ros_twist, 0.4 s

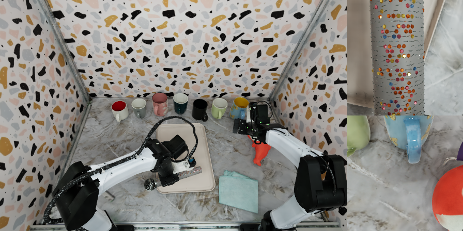R 430 -294 139, 65 -8 -75, -13 -99 -1, 94. L 187 65 112, 3 -18 -98, -95 -32 3, 35. Camera -120 64 882, 64 -2 -77, -1 -100 1

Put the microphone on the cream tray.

right_twist: {linear: {x: -0.078, y: -0.052, z: -0.005}, angular: {x: 0.02, y: 0.10, z: -0.03}}
right_gripper: {position: 0.094}
left_twist: {linear: {x: 0.121, y: 0.010, z: -0.028}, angular: {x: 0.01, y: -0.01, z: 0.72}}
left_gripper: {position: 0.000}
